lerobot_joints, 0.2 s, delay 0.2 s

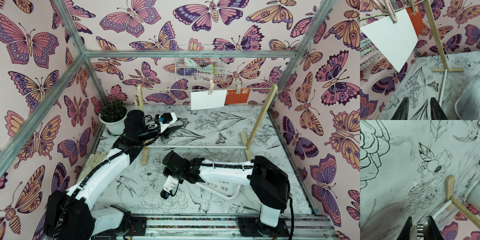R joints 65 108 71 -18 6 -96, 214 117 81, 33 48 -81, 25 78 57, 18. L joints -21 72 55 8 43 28, 321 62 330, 43 -90 -10, -86 -37 -36, 26. Camera -117 57 865, 65 0 -76, 1 -100 0
{"right_j1.pos": 65.0, "right_j2.pos": 107.9, "right_j3.pos": 71.1, "right_j4.pos": -18.0, "right_j5.pos": 6.0, "right_j6.pos": -96.0, "right_grip.pos": 20, "left_j1.pos": -20.9, "left_j2.pos": 72.2, "left_j3.pos": 54.8, "left_j4.pos": 8.3, "left_j5.pos": 43.4, "left_j6.pos": 28.1, "left_grip.pos": 28}

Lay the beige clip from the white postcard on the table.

{"right_j1.pos": 68.6, "right_j2.pos": 121.3, "right_j3.pos": 89.9, "right_j4.pos": -27.7, "right_j5.pos": 9.0, "right_j6.pos": -100.8, "right_grip.pos": 16, "left_j1.pos": -21.4, "left_j2.pos": 73.4, "left_j3.pos": 59.8, "left_j4.pos": 10.7, "left_j5.pos": 37.3, "left_j6.pos": 18.3, "left_grip.pos": 29}
